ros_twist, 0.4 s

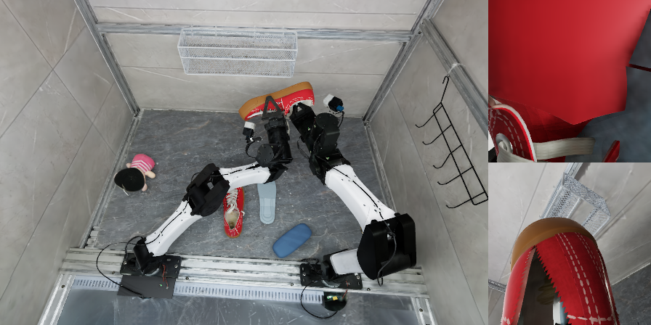R 442 -160 361, 96 29 -1, 14 -50 -85, 6. L 463 -82 342, 87 23 44, -49 26 83, 86. Camera -174 -27 938, 56 3 -83, 6 -100 0

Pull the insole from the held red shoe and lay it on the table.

right_twist: {linear: {x: 0.000, y: -0.001, z: -0.001}, angular: {x: -0.01, y: 0.00, z: 0.00}}
right_gripper: {position: 0.000}
left_twist: {linear: {x: -0.002, y: -0.003, z: 0.001}, angular: {x: 0.00, y: 0.00, z: 0.00}}
left_gripper: {position: 0.045}
